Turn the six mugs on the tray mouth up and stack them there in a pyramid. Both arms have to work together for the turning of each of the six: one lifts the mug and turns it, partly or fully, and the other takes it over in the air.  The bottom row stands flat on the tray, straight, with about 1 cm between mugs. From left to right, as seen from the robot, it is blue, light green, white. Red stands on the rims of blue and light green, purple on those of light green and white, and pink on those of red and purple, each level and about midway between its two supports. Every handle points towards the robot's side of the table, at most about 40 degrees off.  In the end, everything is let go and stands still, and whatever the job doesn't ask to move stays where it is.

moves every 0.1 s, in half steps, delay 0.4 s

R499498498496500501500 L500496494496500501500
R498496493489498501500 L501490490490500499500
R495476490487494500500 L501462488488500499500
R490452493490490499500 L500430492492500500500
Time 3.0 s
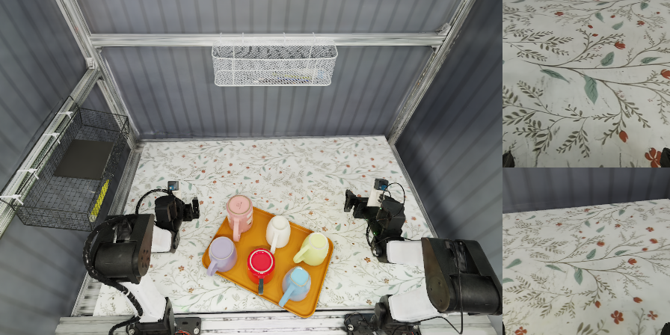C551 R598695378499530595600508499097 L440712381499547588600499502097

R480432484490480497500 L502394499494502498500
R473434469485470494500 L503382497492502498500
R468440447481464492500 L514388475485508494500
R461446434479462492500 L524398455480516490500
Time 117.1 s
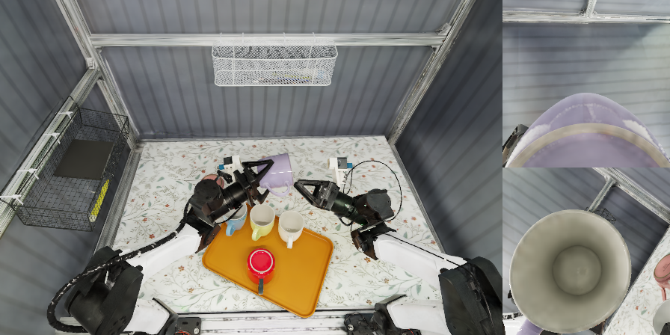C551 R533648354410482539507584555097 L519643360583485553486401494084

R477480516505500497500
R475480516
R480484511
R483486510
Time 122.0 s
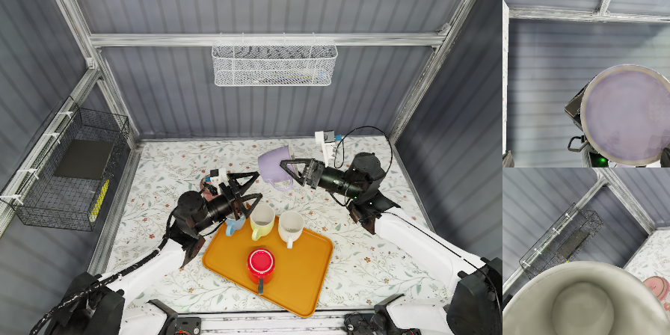C551 R525635361409498540528570566089 L508651352584493553492400500098

R501590484485504435490 L475554472502508530500
R502598486484506433490 L475548472506508529500
R504612487482508432490 L477546472509508528500
R507620483481508430490 L479544473509510528500
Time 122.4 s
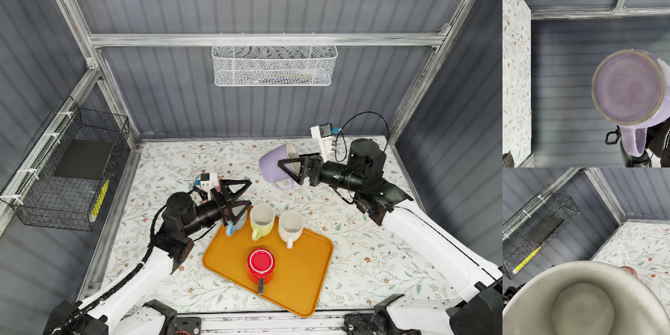C551 R525635361413518546547558566089 L503653348585503552504400499098

R512624479481508430490 L480544475510510524500
R515622477481506430490 L482544476508510521500
R518620474482506432490 L484544477507508519500
R519616472484504435490 L484540477508508517500
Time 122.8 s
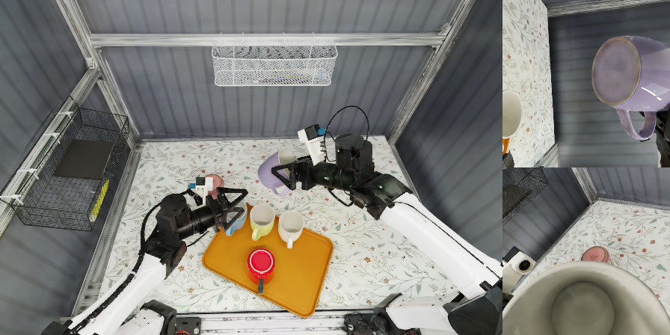C551 R524641360423540550564543564089 L499657344586511549515401494098

R520592475485502450490 L488532484505506512500
R521584477486502456490 L486530485504506509500
R521574479486502461490 L486528485504504507500
R516564480487500467490 L487524488502504507500
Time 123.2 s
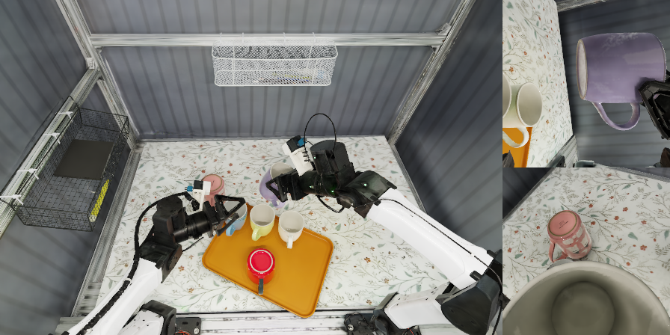C551 R523651359437559551575527561089 L496661341587516547523403490098

R515564477487498467490 L489520488503504505500
R515564477486498469490 L488518490
R515562477486498471490 L488518490
R514554479484498475490 L492516491
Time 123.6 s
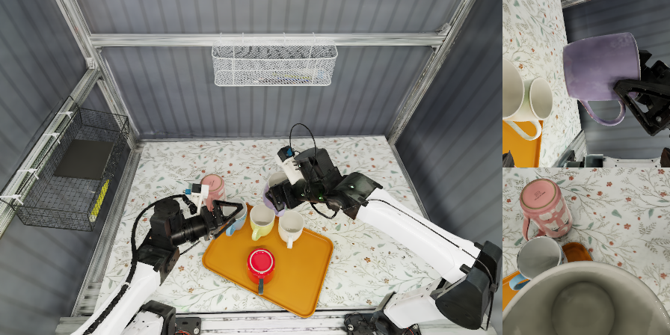C551 R523661357452571551580512558089 L494664339587518545527405486098

R514552479485498479490 L493514494501500504500
R515552477485498481490 L493514494
R514554475485496481490 L491514495
R514560475483496480490 L490516497
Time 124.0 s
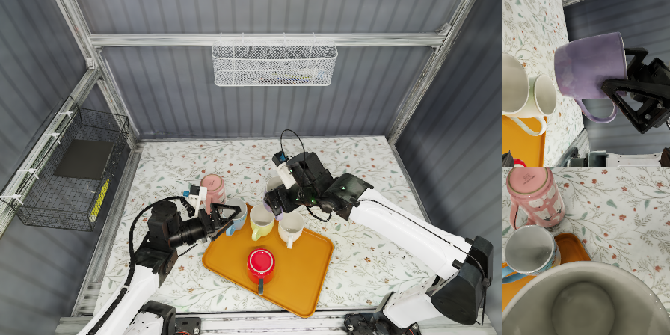C551 R523664356458575551581506558089 L493665338588518545527405485098

R516560475483496480490 L492516498
R515558477483498480490 L495516496
R517556476484498483490 L495514496
R517554476484498483490 L495514496
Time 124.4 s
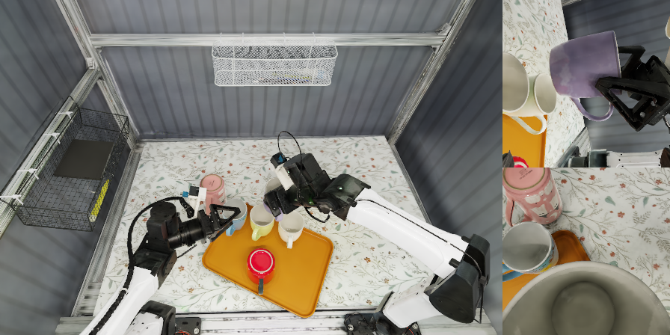C551 R523665356459575552581504558089 L493665337588518545528405484098

R517554476484498483490 L496512499
R517554476484496483490 L498508499
R517552478484498483490
R516544480486498485490
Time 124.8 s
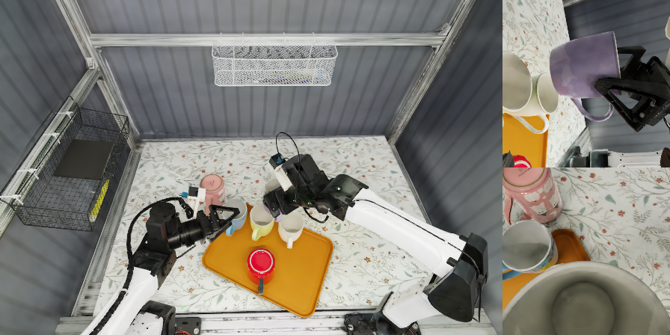C551 R522666356460576551581503558089 L492666337587519545528405484098

R513526485490498491490
R507508492
hold
R498496499
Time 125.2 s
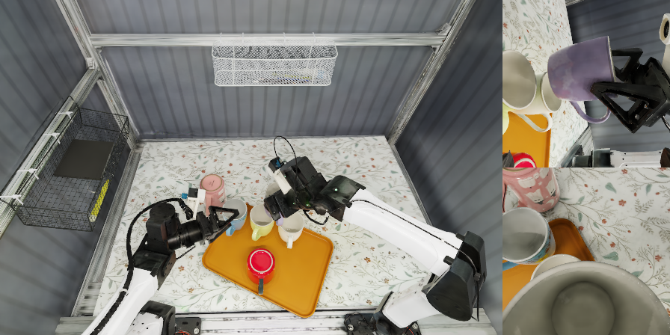C551 R523671354464580548581502558089 L492667337587519545529406484098

R498494499
R498494499
R498494501
R498496501
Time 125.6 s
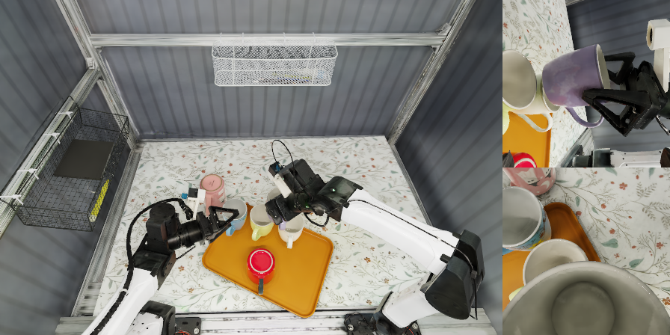C551 R525673353467583545581501559089 L492667337587519545529406484098

R498494501
R499494502
R499496502
R499496502
R497498503507500504490
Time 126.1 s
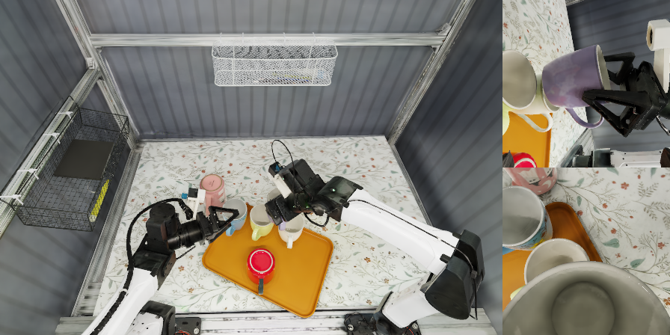C551 R525673353466583545581501559089 L492667337587520545529406484098

R494500505512502508490
R497506503512500508490
R499504502510500507490
R497498503511502505490
R496492505511502505490
R499496502509502505490
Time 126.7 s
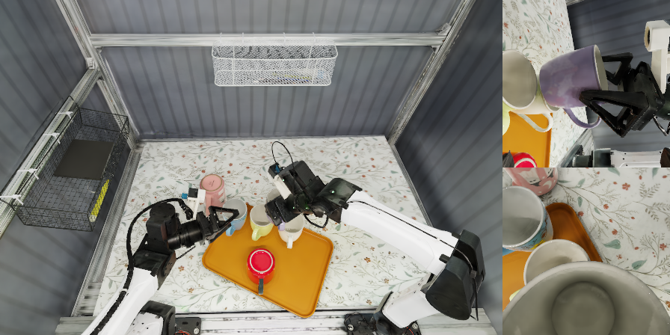C551 R524674353465582545581502559089 L492667337587520545529406485098

R502498501508502502490
R504498501506502502490
R501494502508502502490
R501492502508502502490
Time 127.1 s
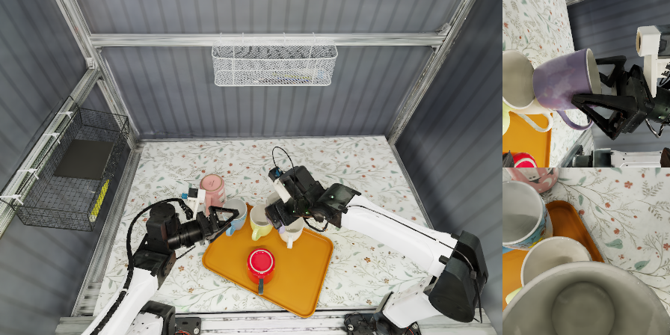C551 R524677352464581546580501560089 L492667337587520545529406485098

R501490502508502502490
R501488502508502502490
R501488502508502502490
R501488502506502502490
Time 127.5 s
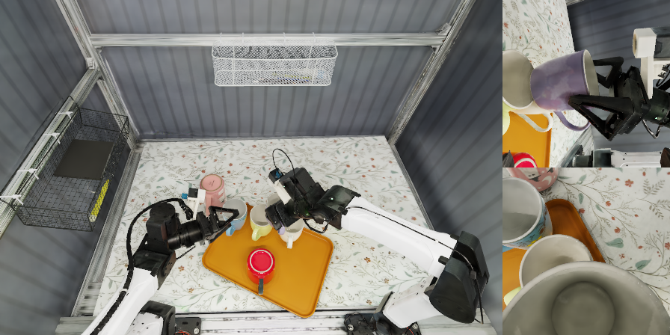C551 R524679352464581546580501560089 L492667337587520545529406485098

R501490502
R501494502
R501496502
hold
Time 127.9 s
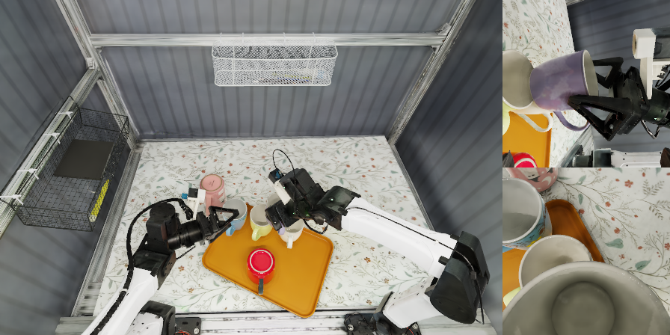C551 R524678352464581547580501560089 L492667337587520545529406485098

hold
hold
R500510500
R499518502497500497490
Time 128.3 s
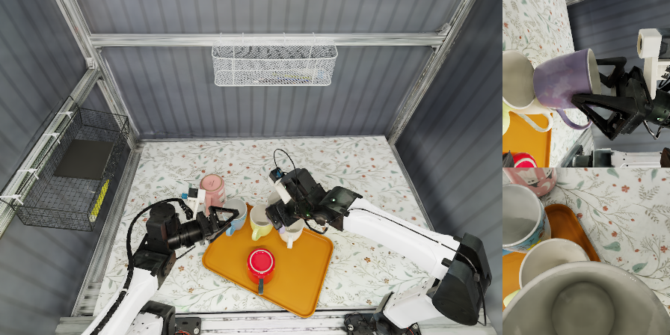C551 R525677352464580549581500559089 L492667337587520545529406485098

R498522501495500496490
R497524503495500494490
R497522503495500494490
R497522503495500494490
R497522503495500496490
R497522503495500496490
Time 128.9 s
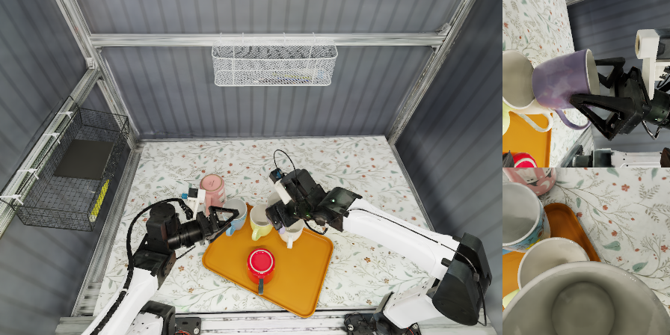C551 R525678352464580549581500559089 L492667337587520545529406485098

R497522503495500496514
R497520503495500496510
R499512502497500497509
R503512497495500496500
R506514495495500494500
R506510493495500494500
R515498484493500494500 L502494501502500499500
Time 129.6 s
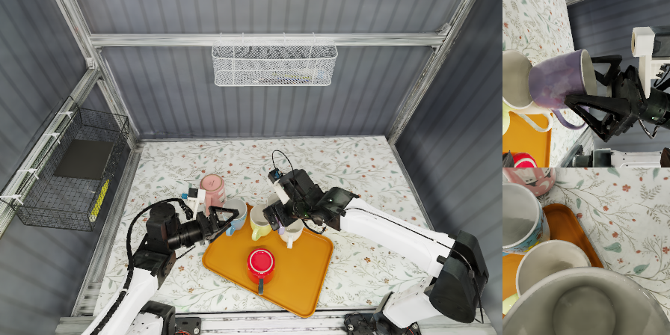C551 R524679353464580549581500559097 L492667337587520545529406485098

R524484474493500494500 L504488501505500497500
R531464465495502494500 L505480504507502496500
R535442458 L507474504510504495500
R536428454498508499500 L510468503512506495500
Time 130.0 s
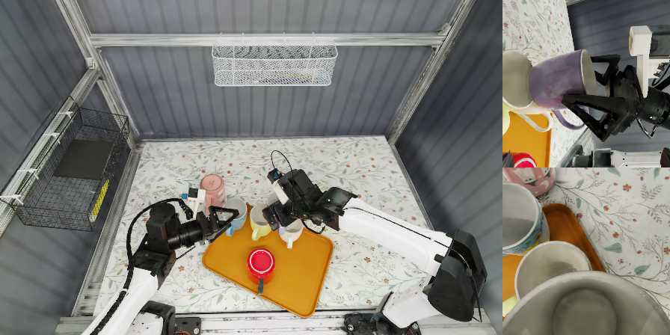C551 R524680353465580548581500559097 L492667337587520545529406485098

R538424455498514501500 L512460503514506494500
R534438447494526498500 L512450503517508490500
R533454437490536497500 L513442504522510490500
R518470422490542497500 L513438504522510490500
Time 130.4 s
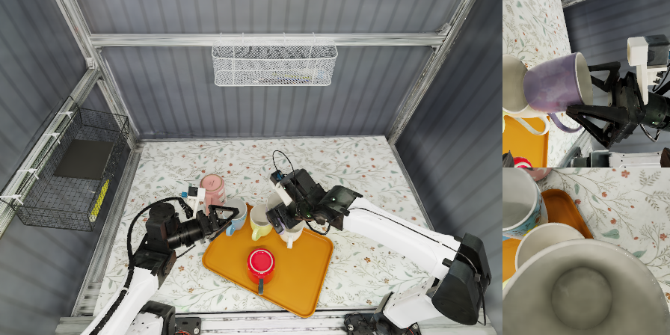C551 R527677349467583546581499559097 L492666338588517545528405483098

R511482414490546497500 L513434504524510490500
R513488433494542498500 L512440503521508492500
R508506444494540498500 L512446503519506491500
R500526450492540498500 L510450503517506492500
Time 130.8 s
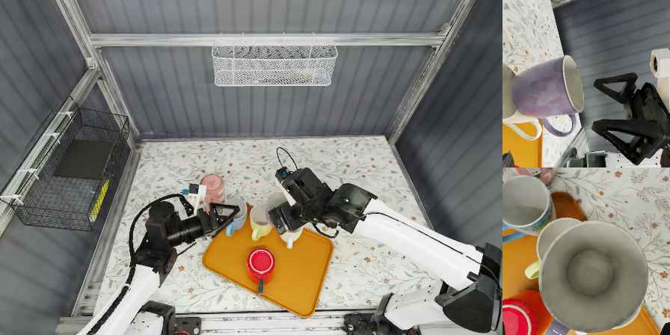C551 R528667342470583547586501552097 L493663339589513543524405478098

R490538447493538496500 L510452503517506492500
R479546442494532498500 L510454503516506494500
R480548448496530499500 L510454503516506494500
R480552453496530499500 L508454502516506494500
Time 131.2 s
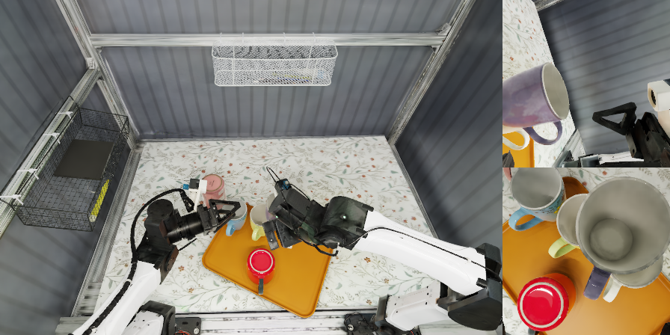C551 R525665330476585548592504539097 L494658339591507541520406471098

R492542471499524498500 L506458502514504496500
R493552473499522496500 L508460502512504495500
R493556475499520496500 L508460502512504495500
R489564472500518494500 L508462502512504495500
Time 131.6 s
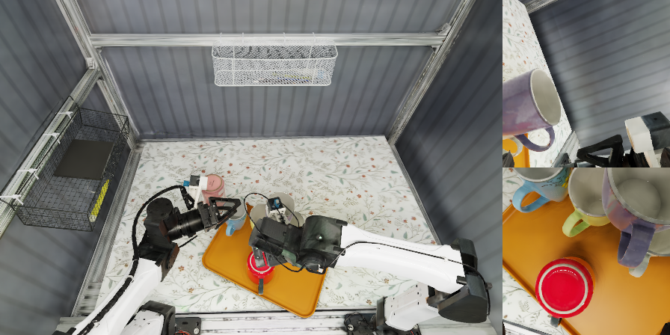C551 R520671321481587546595505530097 L495656340592503540518407468098

R495552480500514494500 L506464502511504497500
R500544487502512494500 L506464500511504497500
R504536493504508495500 L506466502509502496500
R504538493502506492500 L506468502509502496500
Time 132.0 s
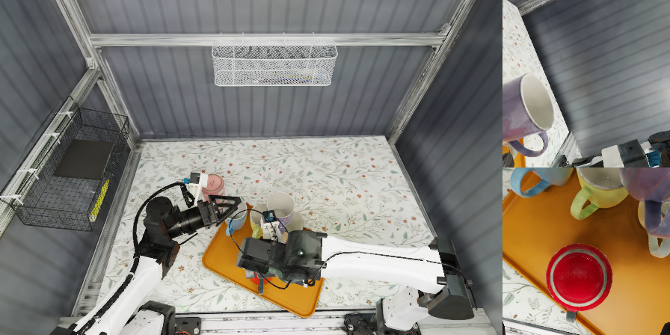C551 R514679314485588545598506520097 L495654341592500539515408464098

R507538492502504492500 L506470502509502498500
R508534494502504492500 L506470502509502498500
R512526495504504493500 L506472502509502498500
R513524498503502490500 L506474502507502498500
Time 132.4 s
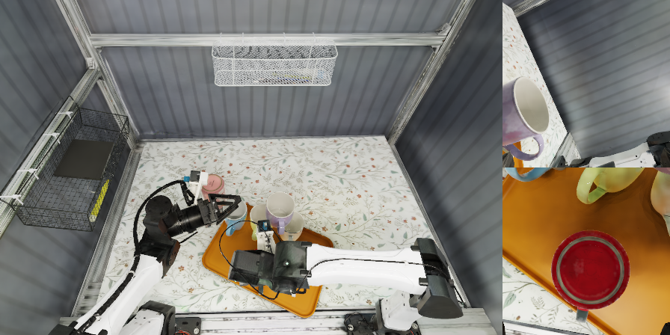C551 R512685311487589544598506517097 L495652341593499538514408462098

R515528498503502488500 L506474502507502498500
R518530501503502488500 L506472502507502498500
R521532500503500488500 L506474502507502498500
R521526500503500488500 L504482499
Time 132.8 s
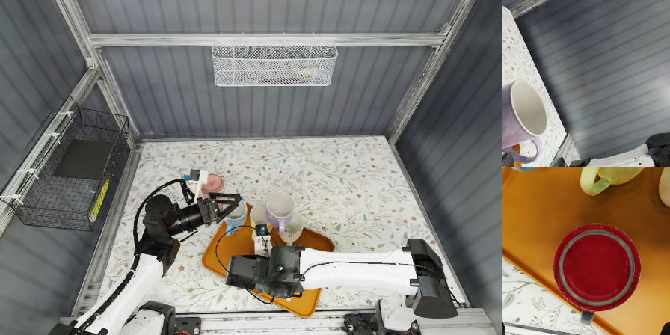C551 R510688310487589543599506516097 L495651341593498538514409461098

R518520501505500489500 L504486499
R516514501505500491500 L504486499
R518512501505500491500 L504486499
R520512502505500491500 L504488499
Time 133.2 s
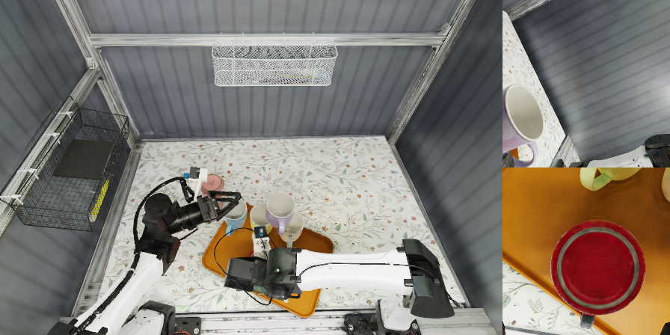C551 R510691310489589543599505516097 L496649342593497538513409460098

R520512502503500488500 L502492501
R518510501503500490500
R512504501502500494500
R510504501
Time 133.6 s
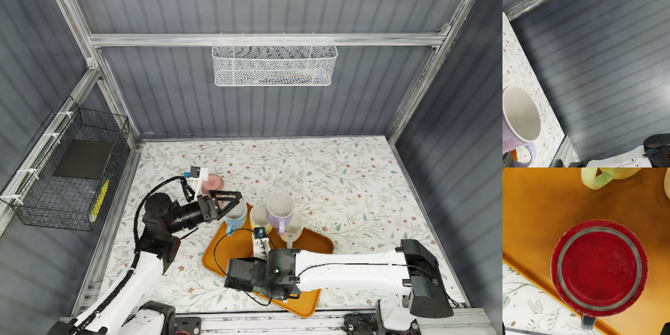C551 R510692310489589543599505516097 L496648342593496537513410459098

R508502500
R504500499
hold
hold
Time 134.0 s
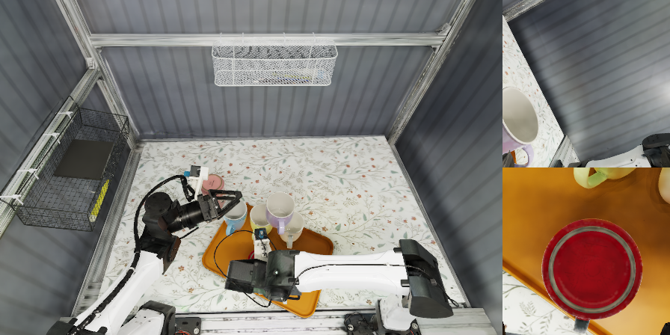C551 R511693310491589544599502516097 L496647342593496537512410458098

hold
hold
R494510507501500502500
R485522514501498504500
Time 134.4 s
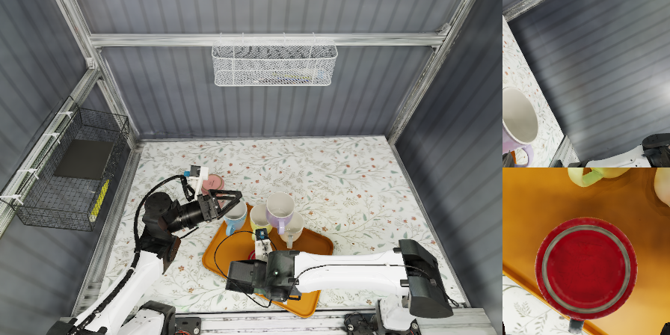C551 R512693310492589545599501516097 L496647342593496537512410458098

R483540528
R479550536
R482544534
R483538530
R482530526500498506500
R484530525
R488526519
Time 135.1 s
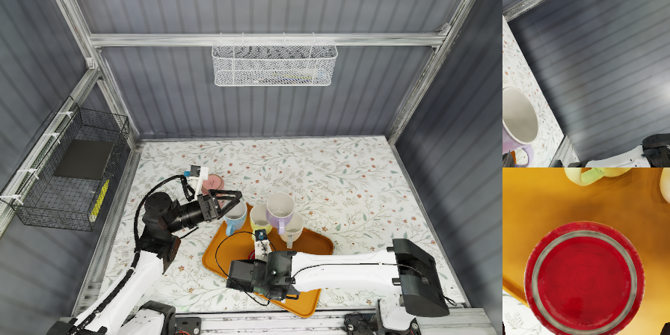C551 R512699313493589545599500516097 L496647342593496537512410458098

R489522518
R489520516
R491522516498500501500
R494522515
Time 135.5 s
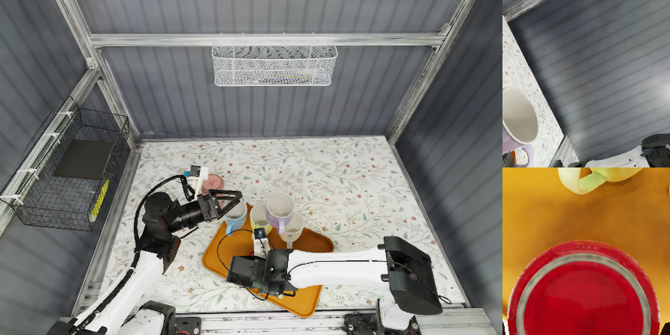C551 R511704316492589546599500516097 L496647342593496537512410458098

R496522513
R497522512498500499500
R497518510
R495514509
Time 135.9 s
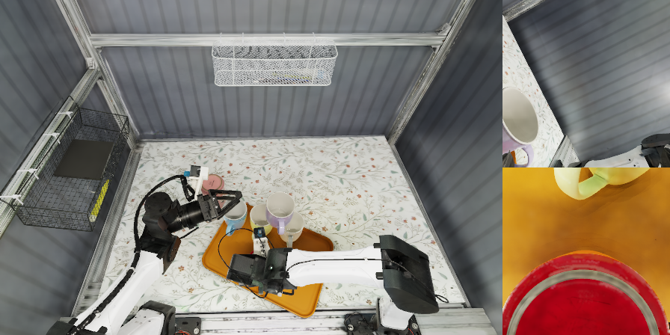C551 R511706318492588546599500516097 L496647342593496537512410458098

R496508507
R496506507
R496506507
R496506507
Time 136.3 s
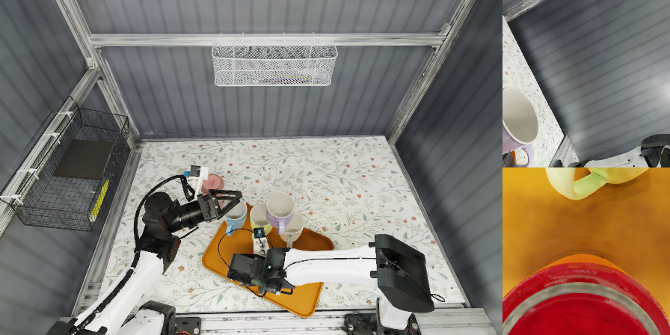C551 R511708318493589546599499516097 L496647342593496537512410458098

R496506505
R496506501
R497504497
R497502497
hold
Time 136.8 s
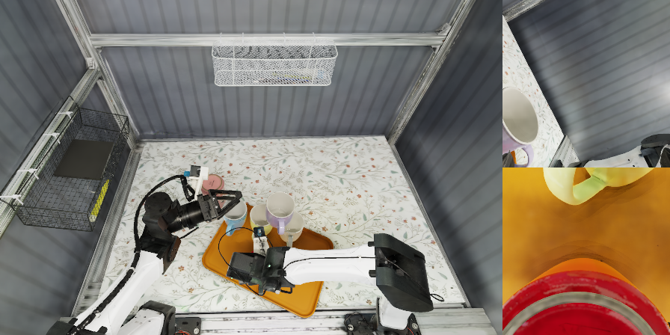C551 R511709319493589546599500516097 L496647342593496537512410458098

hold
hold
hold
hold
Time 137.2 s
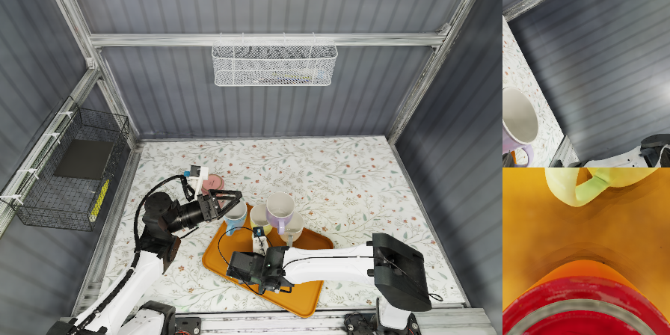C551 R511709320493589546599500516097 L496647342593496537512410458098

R500500500500500500460
R500500500500500500460
R500500500500500500460
R500500500500500500460
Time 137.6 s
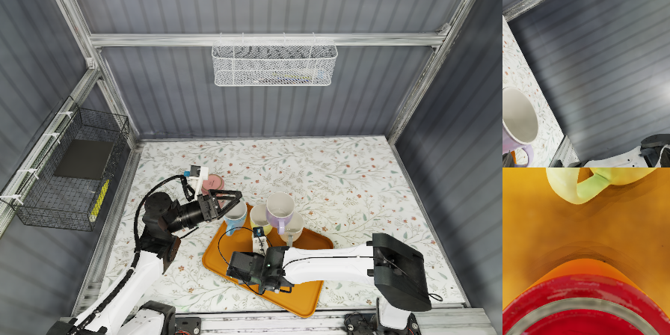C551 R511709319492589545599500516097 L496647342593496537512410458098

R500500500500500500460
R501474504502502501490
R502448507504502501490
R502424507
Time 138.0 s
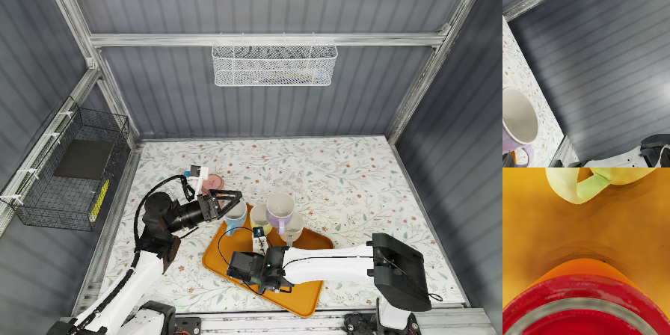C551 R511709319493589545599500516087 L496647342593496537512410458098

R500400508505502504490
R491380508507502510490
R490368505508502515490
R495390503506502514490
R494388500507504525490
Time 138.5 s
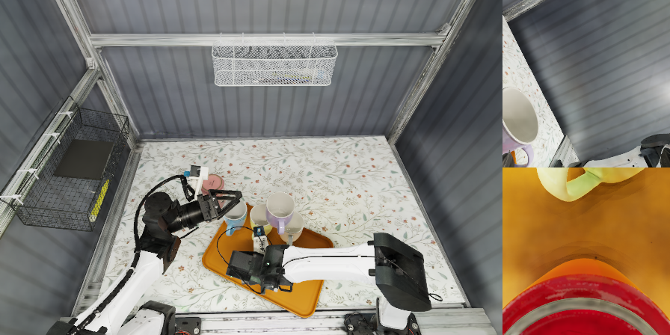C551 R512708319496590544599497516087 L496647342593496537512410458098

R490384499507504533490
R490398499507504533490
R481382501508506544490
R479374500508506550490
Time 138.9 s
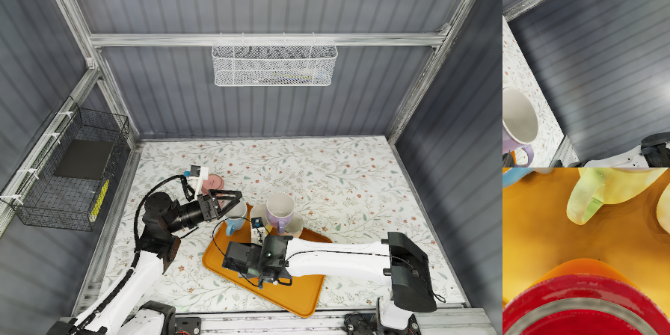C551 R510695320494589544599498516087 L496647342593496537512410458098

R477362500508506559490
R475352501508506567490
R472346504508506573490
R473348507509506578490
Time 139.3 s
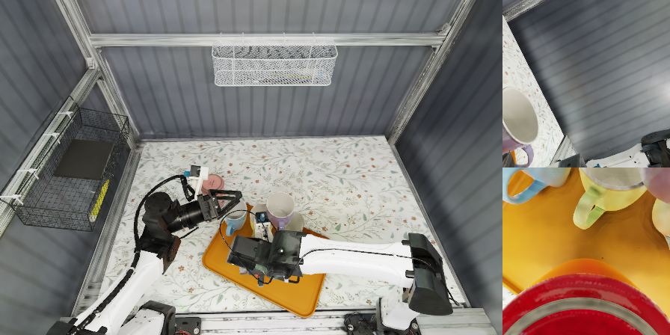C551 R511688319488589545599506516087 L496647342593496537512410458098

R478356512506506579490
R483364516506506579490
R486370519506504579490
R486368521508504581490
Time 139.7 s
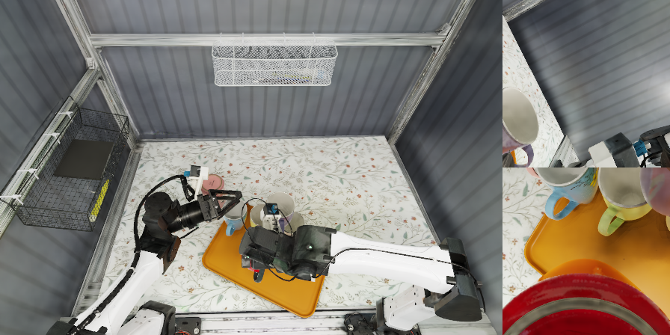C551 R509672318467583545594529515087 L496647342593496537512410458098

R487366523509502584490 L502498501
R488360526510500586490 L504496501
R494360529512498589490 L510492501
R499358533513498591490 L512490501502500499500
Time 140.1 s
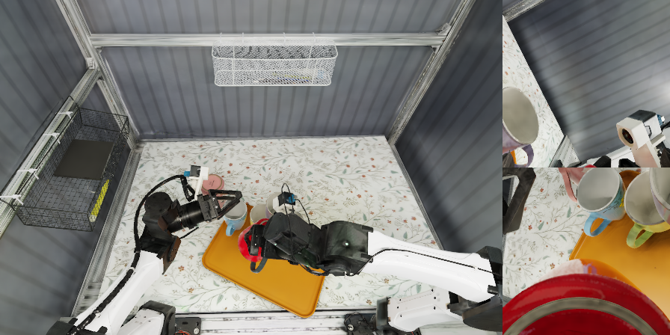C551 R510660320448571547584553513087 L496647342593496537512410458098

R504362537515496592490 L516488503502500499500
R508364538517496592490 L515486504505498497500
R508370536517496586490 L517480505507500496500
R510372530518494580490 L517476505510500493500
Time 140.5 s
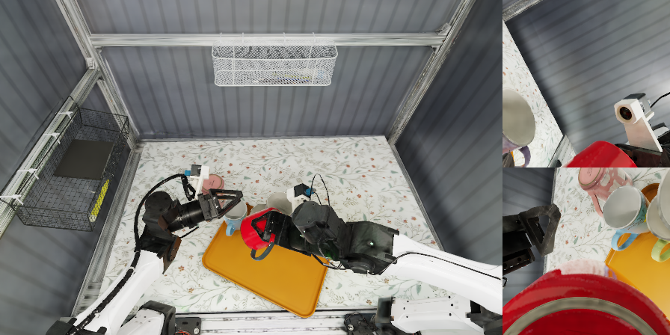C551 R513654324434558548570571510087 L497646342593495536512410458098

R509374526520494575490 L519474508512500493500
R510374522524494569490 L519472506513500491500
R511376520525494566490 L517472505513500491500
R511374518525492564490 L515474504513500491500
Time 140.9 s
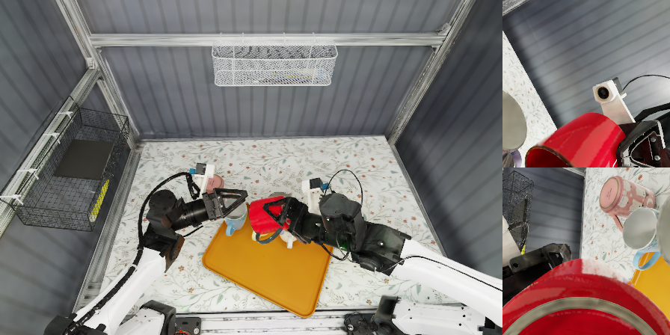C551 R517652332424540551550586506087 L500645341594494533510411456098

R514374517525494564490 L515476506510500493500
R514374517528494562490 L515478506510500493500
R516376517526494562490 L515480506508500494500
R517380520526494560490 L513484506506498493500
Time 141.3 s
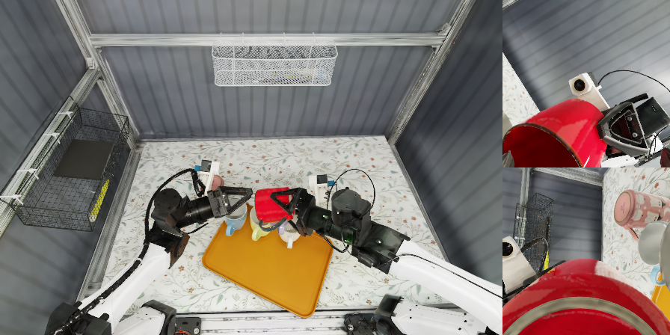C551 R520652339420528553534594502087 L504643341595490531507412452098

R512386510527494551490 L509486505506498495500
R509388505526494545490 L507488506504496495500
R508390500526492541490 L504490507503496497500
R512394501527494537490 L504492507
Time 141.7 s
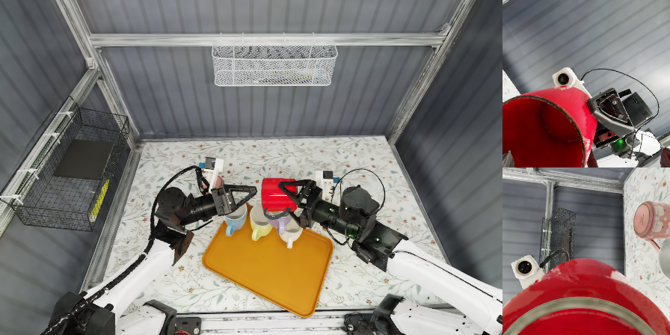C551 R524649346417513555516599501087 L507640342595487528503414449098

R513400500525496534490 L504492507
R510402495525496528490 L505494506
R510402495526496524490 L505496506
R509402496527498522490 L504498507501498498500
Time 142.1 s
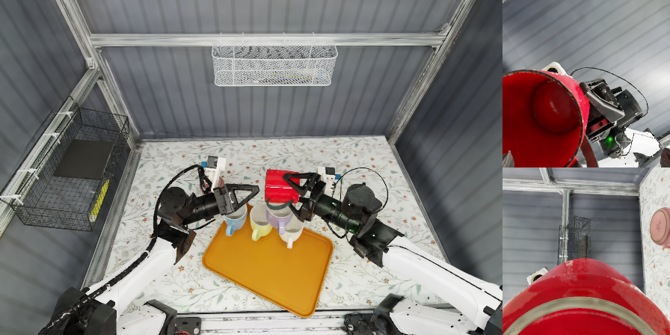C551 R525647350417504556505600499087 L508639342595485528502415447098

R509398498527498520490 L504498507
R506396493527496520490 L502498507
R505392489529496523490 L501496504
R504392487529496523490 L499496502
